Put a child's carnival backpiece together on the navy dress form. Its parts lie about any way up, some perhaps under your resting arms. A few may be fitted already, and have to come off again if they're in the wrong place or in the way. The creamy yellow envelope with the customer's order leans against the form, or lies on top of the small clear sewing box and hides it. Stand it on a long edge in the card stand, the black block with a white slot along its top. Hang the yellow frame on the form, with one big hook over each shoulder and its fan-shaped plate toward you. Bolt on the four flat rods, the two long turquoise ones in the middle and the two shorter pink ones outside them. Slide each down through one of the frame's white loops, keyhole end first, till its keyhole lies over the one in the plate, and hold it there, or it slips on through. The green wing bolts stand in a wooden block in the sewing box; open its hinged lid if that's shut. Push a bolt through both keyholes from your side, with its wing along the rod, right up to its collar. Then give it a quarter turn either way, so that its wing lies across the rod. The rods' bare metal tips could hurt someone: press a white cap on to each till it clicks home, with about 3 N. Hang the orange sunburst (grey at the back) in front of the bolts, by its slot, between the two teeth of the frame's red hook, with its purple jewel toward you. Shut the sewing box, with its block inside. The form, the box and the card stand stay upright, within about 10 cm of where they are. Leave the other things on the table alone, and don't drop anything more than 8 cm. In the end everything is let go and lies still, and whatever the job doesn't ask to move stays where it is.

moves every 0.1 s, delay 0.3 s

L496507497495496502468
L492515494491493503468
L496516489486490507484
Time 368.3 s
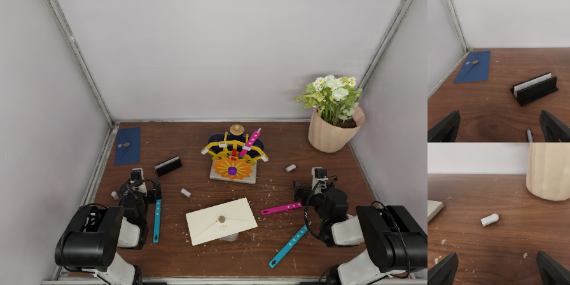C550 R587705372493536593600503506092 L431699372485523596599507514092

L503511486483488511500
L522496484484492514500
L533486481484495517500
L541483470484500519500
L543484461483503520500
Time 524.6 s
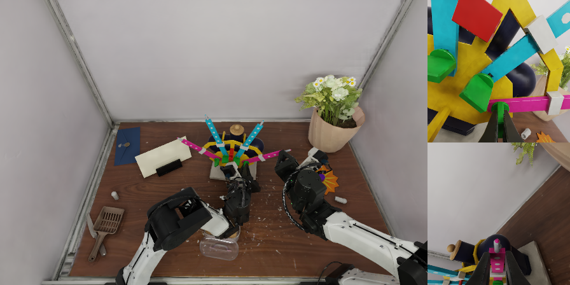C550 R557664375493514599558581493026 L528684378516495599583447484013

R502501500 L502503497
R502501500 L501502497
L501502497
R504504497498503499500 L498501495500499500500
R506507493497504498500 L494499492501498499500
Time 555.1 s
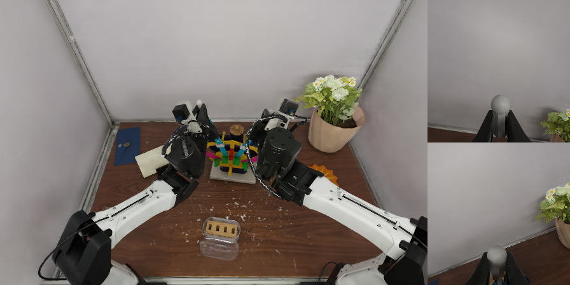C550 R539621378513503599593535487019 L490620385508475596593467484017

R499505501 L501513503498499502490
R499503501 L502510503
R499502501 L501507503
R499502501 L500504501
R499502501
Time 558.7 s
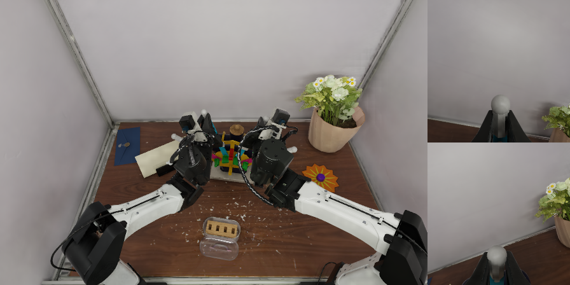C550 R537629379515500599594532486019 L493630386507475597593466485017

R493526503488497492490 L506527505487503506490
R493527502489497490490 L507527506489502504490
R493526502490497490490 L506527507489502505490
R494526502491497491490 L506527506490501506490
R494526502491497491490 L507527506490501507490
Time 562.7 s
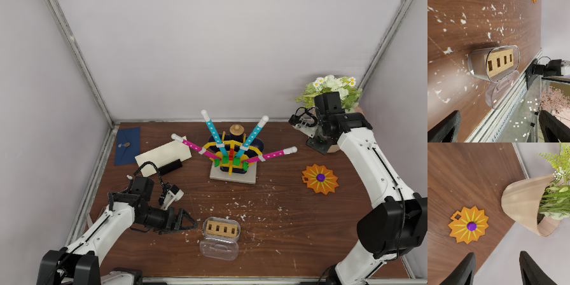C550 R591663387524582551555445563052 L479695323581558498557420481091

R516551491468465494500 L515506499503501494500
R512549498473465495500 L510501502503500495500
R508546500481473497500 L507496506504500495500
R506542500487482499500 L506494506504500495500
R506529496492490500500 L505494505504500495500
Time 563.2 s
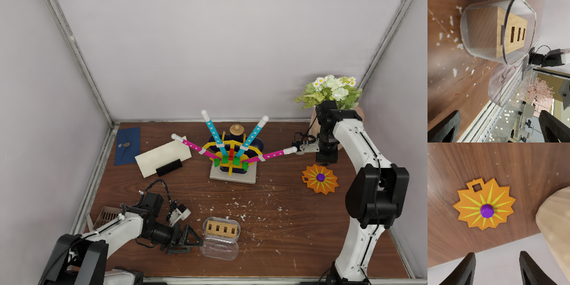C550 R603690386524596512517483597052 L484706311585550484550414495091

R507520493494495500500 L504494504503500495500
R507510494496498500500 L504493504503500495500
R506504495 L504493504503500496500
R505502496 L503494504503500496500
R504502495 L502495503502500497500
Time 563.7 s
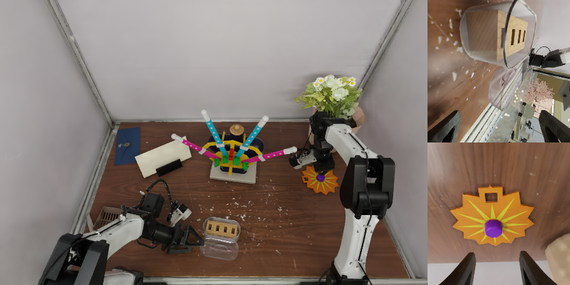C550 R604705385524597503498498600052 L485706312585550485549413495091

R504502494 L501497502
R504502494 L500498501
R504502494
R502502495
R500501495
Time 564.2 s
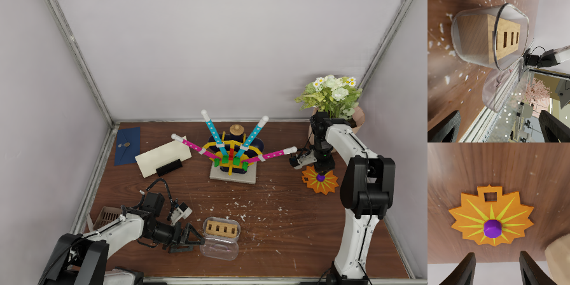C550 R604705386524597503497497600052 L486705313587547485546412494091

R499500496
R499500498
hold
hold
hold
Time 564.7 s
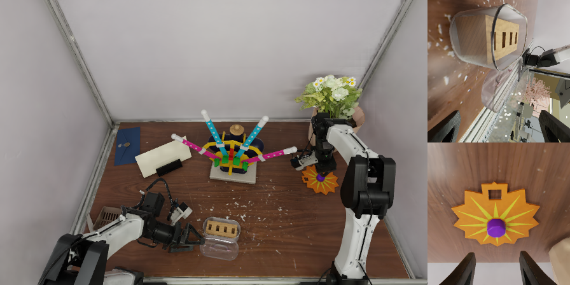C550 R605705384524597501497500600052 L486704313587546486546411493091

hold
R500502505503499500500 L502501506502499500500
R501504510505499500500 L505502511503497500500
R503515511505499500500 L512505513502495500500
R506522511505499500500 L517509513501494501500
R508530506503500500500 L524510504499495502500
R509534503501501500500 L528509501498495503500
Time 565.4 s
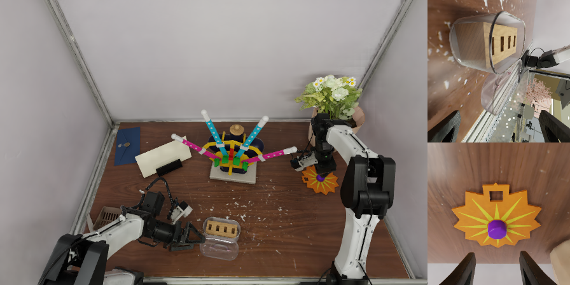C550 R605707384524597501497500600052 L487704314588546487545411491091

R507526503 L521503491495497504500
R505517503501500500500 L513498486493498506500
R503506505 L504485487495497505500
R503501506 L500478487496497505500
R503501505 L498471494498497504500
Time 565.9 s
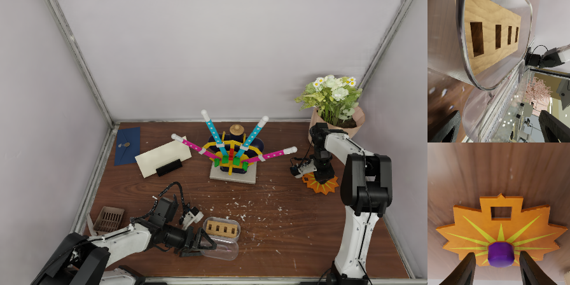C550 R607717383524597499497502600052 L495707310587546483546411493091

R502501505 L499467500499498503500
R502501504 L501465510500499502500
R502501504 L503466515501499502500
R502500504 L504469523502499501500
R501500502 L505473529
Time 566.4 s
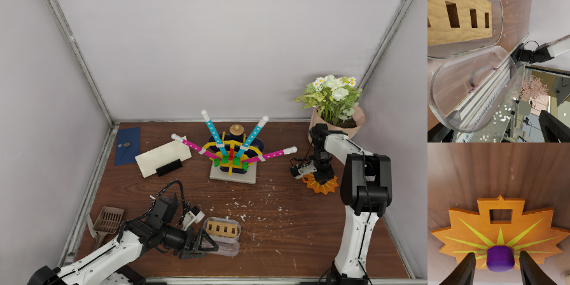C550 R608719383524597499496502600052 L496695306587546483546411493091

L505481536501499501500
L507486539502500500500
L505496535501501500500
L503504530498501501500
L493497518497502502500
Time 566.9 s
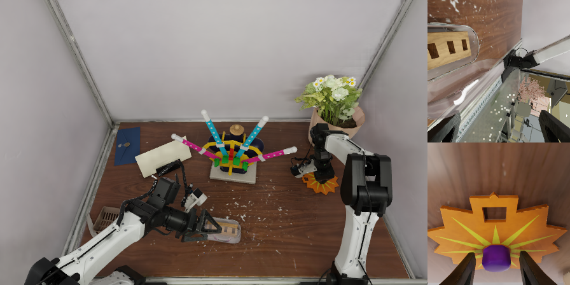C550 R608719384524597501497500600052 L499684316587547484546412492091

L485488509496502502500
L482474508499501500500
L482470510501500499500
L487478508500499499500
L491486507500499500500
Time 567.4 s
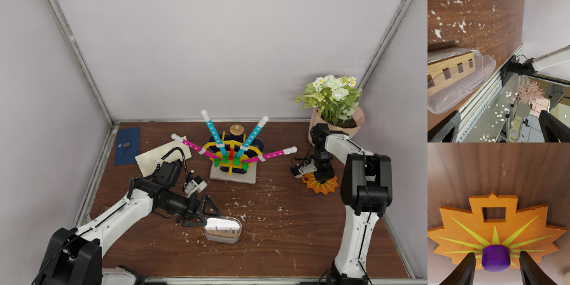C550 R608719384524597501497500600052 L497681326586548484548412493091

L496496502
L498498502
L499499503
L499499504
L499498504
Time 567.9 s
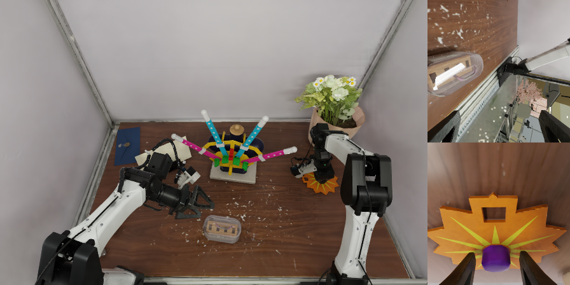C550 R608719384524597501497500600052 L493674328587547486547412491091

L500498505
L500498504
L500499503
hold
hold
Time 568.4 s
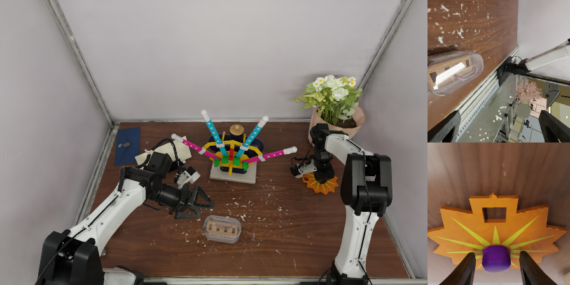C550 R608719384524597501497500600052 L493674328587548485547412491091

hold
hold
hold
R500500500500500500460 L496503502502499502500
R500500500500500500460 L493506503503498505500
R500500500500500500468 L481508509510494511500
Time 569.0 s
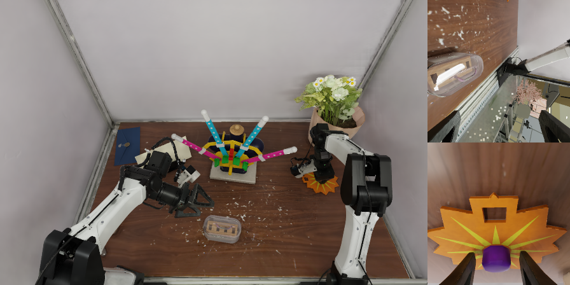C550 R608719384524597501497500600052 L493674329587548486547412491091

R500500500500500500472 L470510514517491517500
R500500500500500500472 L454506520526486523500
R500500500500500500472 L445502523531483526500
R500497496498500500490 L437500524532481529500
R499493491496500500490 L434501524531480530500
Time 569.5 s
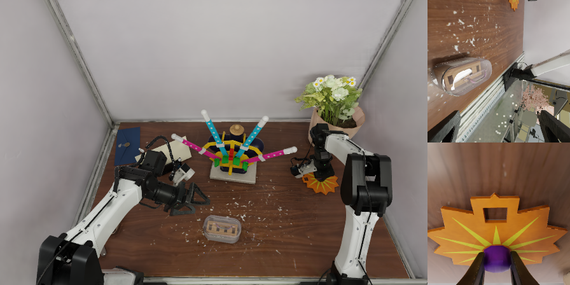C550 R608719384524597501497500600030 L490675332585553492552415490091

R494481491500504505490 L431499523530479531500
R489470490503508509490 L430496522530478532500
R478457475510519516490 L429488520531477533500
R471445463518528519490 L428481519532477533500
R458447451523535519490 L429476515530476532500
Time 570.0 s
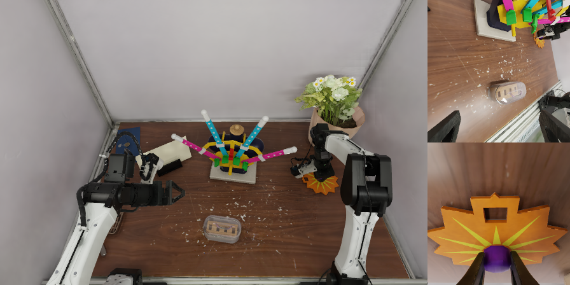C550 R608718383523597500497501600030 L466670340560569540580445477091

R448453452526539517490 L431472512529476531500
R437468461528541515490 L443475507524479526500
R429477470530543514490 L453478503519482522500
R426479483534545514490 L468485503513487515500
R428477494538547515490 L478490503509491510500
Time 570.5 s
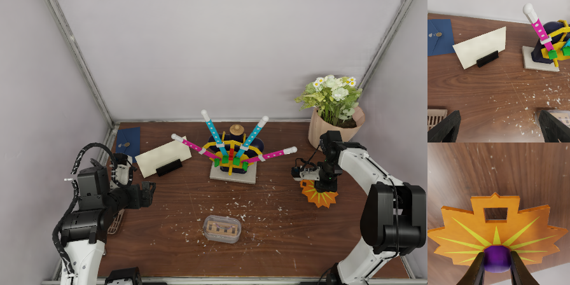C550 R595703361507599512530487594030 L442661343520561576598483488091

R430471509542547517490 L485496505506494507500
R433466519544547521490 L488498504504495505500
R436459530546546525490 L490497504504496504500
R437454534547544529490 L491497504504496504500
R438451536546541533490 L492497504504496504500
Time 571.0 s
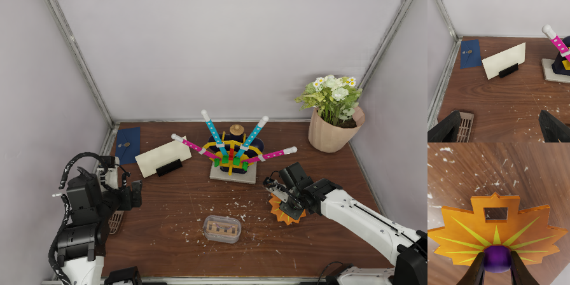C550 R563700347505591541563465569030 L434656342504553585600496497091

R435443536548538537490 L493497504504496503500
R435438534549536541490 L494497504504497503500
R436438528548534543490 L496498503503498502500
R439447522543529541490 L498498502
R440455517538524539490
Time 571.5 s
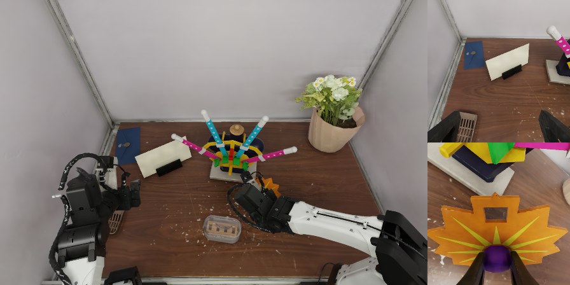C550 R536694352509566574589461524030 L432656343501552586600499500091

R458466521529518530490
R475474526521513522490
R492475525515511517490
R500474523512510513490
R501473516510508511490
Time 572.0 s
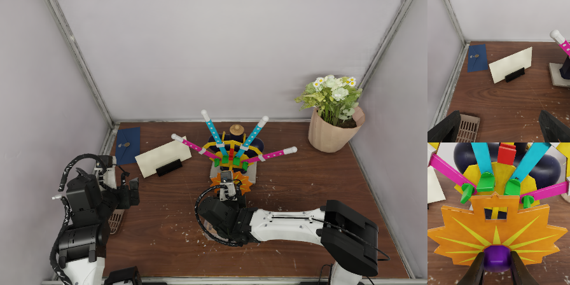C550 R513688357510538592599487495030 L431655343499550587600500501091

R499475511509506509490
R498478507508505508490
R498479507507505508490
R498480506507505508490
R498480506507505508490
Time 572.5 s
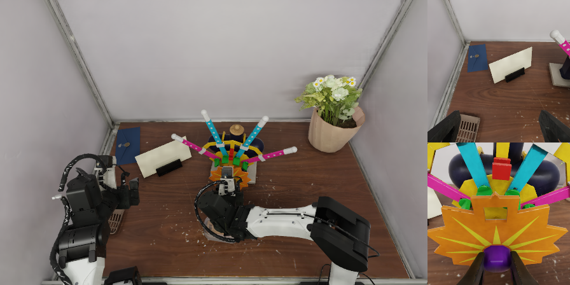C550 R513687362512534593599494489030 L431655343499550587600500501091

R499483505506504507490
R500488504504503505490
R500494502502502503490
R500496501
hold
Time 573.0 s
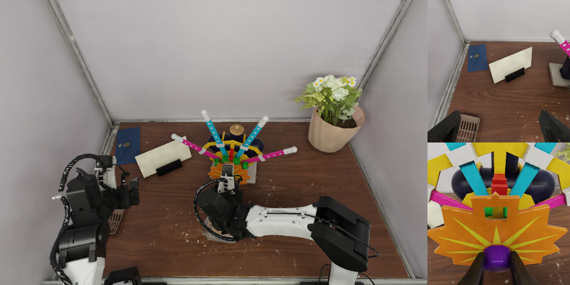C550 R512684363513531594599498487030 L431655343499550587600500501091

hold
hold
hold
R499501502
R499500504500498500490
R500500507
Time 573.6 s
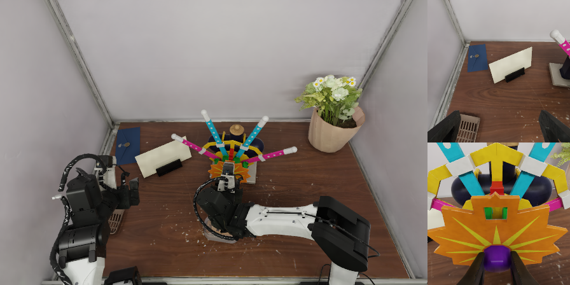C550 R512682364514529595599501485030 L431655343499550587600500501091

R500501509
R500503507499498498490
R499505505498498498490
R498506503498497498490
R497506502498497498490
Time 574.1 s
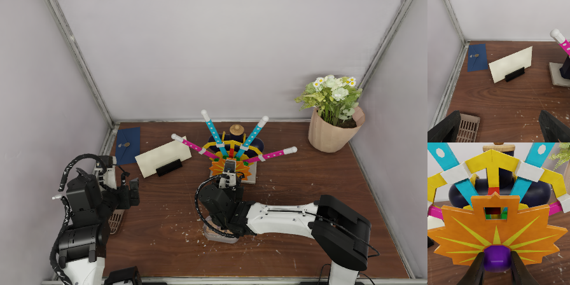C550 R513681366515528595599503483030 L431655343499550587600500501091

R496506501498497498490
R495506500498497498490
R495506500498497497490
R495506500498497497490
R496505500498497498490
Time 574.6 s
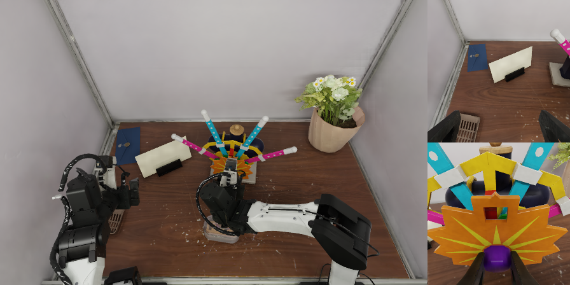C550 R514681367516528595598503482030 L431655343499550587600500501091

R497503500498498499490
R498501500
hold
hold
hold
hold
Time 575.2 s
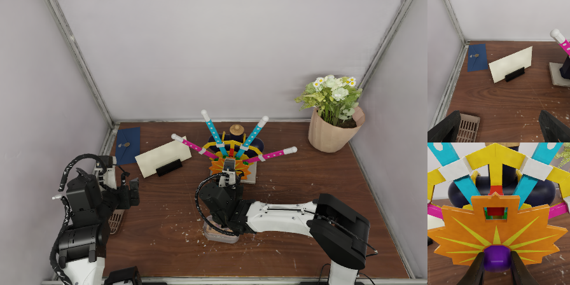C550 R513682367514529595599502485030 L431655343499550587600500501091

hold
hold
hold
hold
R500500501
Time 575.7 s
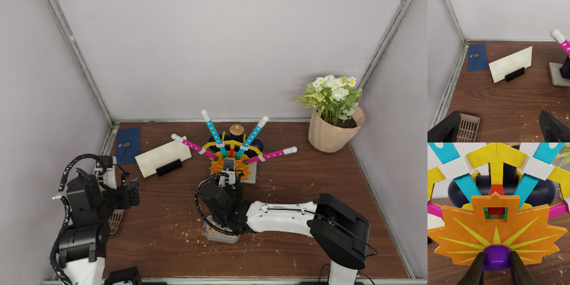C550 R513682367514530594599500485030 L431655343499550587600500501091

R500500503501500501490
R500500505
R501500507
R501499508
R500498507
R499498507
R499500505
R499502504
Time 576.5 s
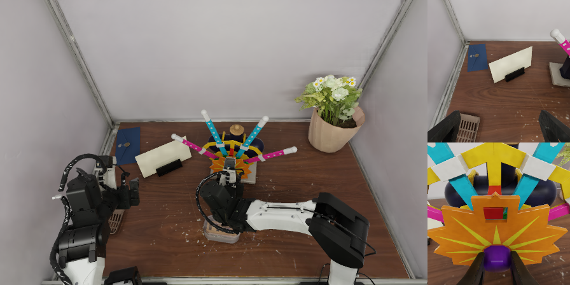C550 R513682369515530594599501484030 L431655343499550587600500501091

R499504503
R499505502
R500506501
R501507501
R501506500
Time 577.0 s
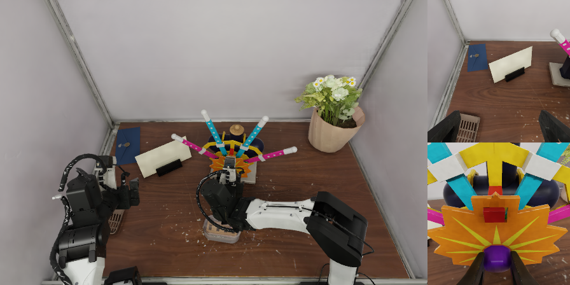C550 R513683370514529594599502484030 L431655343499550587600500501091

R502506500
R502506499
R503506499
R503506499
R502505499
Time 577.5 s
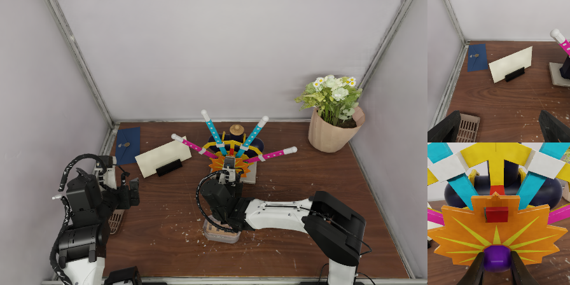C550 R513683371514529595599503484030 L431655343499550587600500501091

R501503500
R501503500
R501502500
R501502500
R501502500
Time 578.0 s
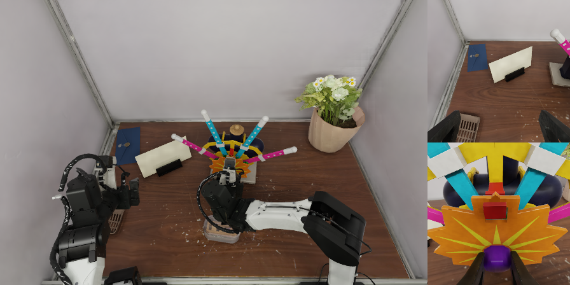C550 R513684371514529595599503485030 L431655343499550587600500501091

R501502500
R501502500
R501502500
R501502500
R501502500
R501502500
R501502499
R501502499
R501502500
R501502500
R501502499
R501502499
R501502499
R501502500
R501502500499500499518
R501502499499500499518
R500502499499500499517
R497495500
R495491501503500503500
R494491501503500504500
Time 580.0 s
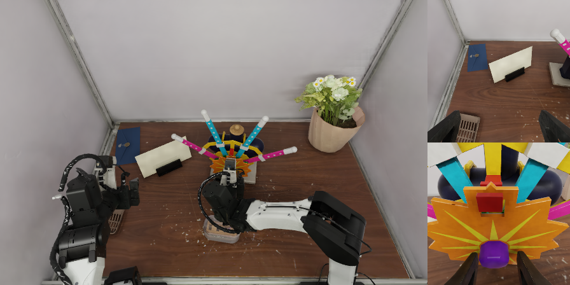C550 R514686370514530594599498485046 L431655343499550587600500501091

R495491501503500504500
R496492502502501503500
R500493497502502502500
R503495492501504500500
R501494480500503500500
